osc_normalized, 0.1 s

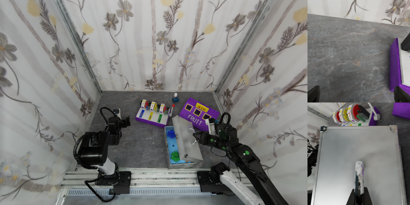R 182 -175 230, 58 57 -58, 5 -74 -67, 10. L 389 301 93, 91 -6 -41, -1 -99 11, 97. Camera -127 73 901, 63 -1 -77, -1 -100 1

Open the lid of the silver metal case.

[0.001, -0.038, -0.001, 0.024, -0.001, -0.002, 0.88, 0.000, 0.000, 0.000, 0.000, 0.000, 0.000, -1.00]
